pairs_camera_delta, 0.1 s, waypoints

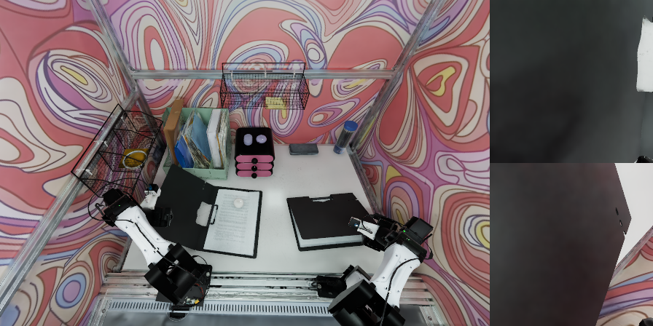R 485 249 783, 7 -3 100, 37 -93 -5, 77. L -333 208 781, 10 25 96, 99 1 -11, 91. Camera 891, -2 -63 -77

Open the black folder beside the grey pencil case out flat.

R: position x=-5 y=-50 z=-14 rotation rx=-0.7 ry=-3.3 rz=+1.1 grip=+1 | L: position x=-28 y=+18 z=+43 rotation rx=+5.4 ry=+2.2 rz=+3.1 grip=+1
